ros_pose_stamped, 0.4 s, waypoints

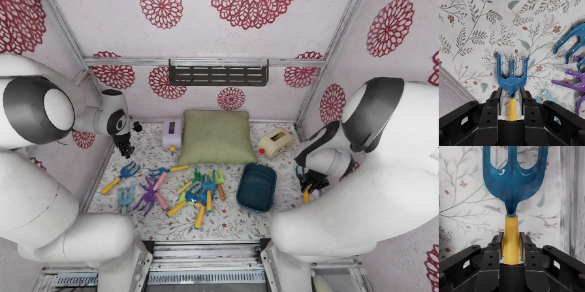R 257 -462 65, -19 9 -98, -22 -97 -4, 21. L 426 401 129, -14 17 -97, -58 -81 -5, 23. Camera -129 -35 868, 63 -2 -78, -2 -100 1
right_pose: {position: {x: 0.2565, y: -0.4619, z: 0.0652}, orientation: {x: -0.989, y: 0.110, z: 0.097, w: 0.033}}
right_gripper: {position: 0.0208}
left_pose: {position: {x: 0.4262, y: 0.4008, z: 0.1289}, orientation: {x: -0.947, y: 0.301, z: 0.095, w: 0.059}}
left_gripper: {position: 0.0226}

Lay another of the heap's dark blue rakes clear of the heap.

right_pose: {position: {x: 0.2572, y: -0.4545, z: 0.0441}, orientation: {x: -0.989, y: 0.105, z: 0.095, w: 0.047}}
right_gripper: {position: 0.0001}
left_gripper: {position: 0.0224}
